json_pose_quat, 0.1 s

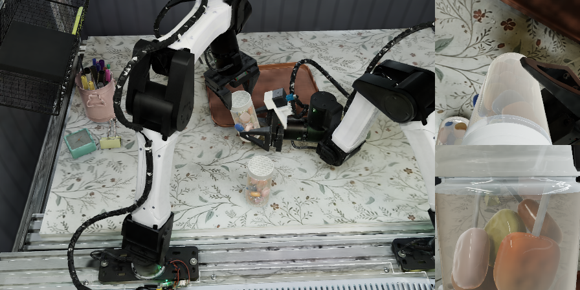R 317 84 73, 17 99 -1, 99 -17 0, 54. L 322 107 159, -6 -23 -97, 57 -81 15, 55. Camera -399 182 861, 64 -3 -77, -4 -100 0
{"right": {"position": [0.317, 0.084, 0.073], "rotation": [0.452, -0.545, -0.458, -0.537], "gripper": 0.054}, "left": {"position": [0.322, 0.107, 0.159], "rotation": [0.100, 0.948, 0.295, -0.064], "gripper": 0.055}}

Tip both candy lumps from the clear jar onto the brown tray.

{"right": {"position": [0.318, 0.083, 0.073], "rotation": [0.453, -0.549, -0.454, -0.536], "gripper": 0.013}, "left": {"position": [0.323, 0.107, 0.165], "rotation": [0.085, 0.827, 0.548, -0.091], "gripper": 0.014}}
